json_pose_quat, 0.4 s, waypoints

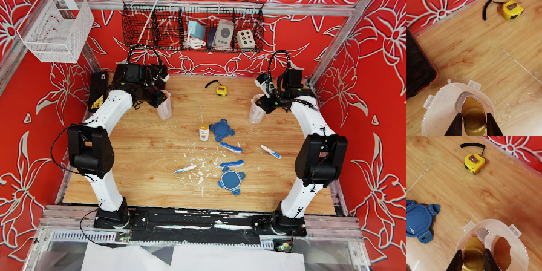R 475 -239 156, 50 42 -76, 65 -76 0, 25. L 484 183 156, 52 -38 -76, -60 -80 0, 24. Camera -112 -10 908, 48 1 -88, 4 -100 1
{"right": {"position": [0.475, -0.239, 0.156], "rotation": [0.120, -0.880, -0.325, -0.326], "gripper": 0.025}, "left": {"position": [0.484, 0.183, 0.156], "rotation": [0.107, 0.891, -0.295, 0.327], "gripper": 0.024}}

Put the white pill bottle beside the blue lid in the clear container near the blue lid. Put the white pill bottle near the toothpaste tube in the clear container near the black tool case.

{"right": {"rotation": [0.114, -0.879, -0.325, -0.329], "gripper": 0.000}, "left": {"position": [0.484, 0.182, 0.155], "rotation": [0.108, 0.889, -0.299, 0.331], "gripper": 0.037}}
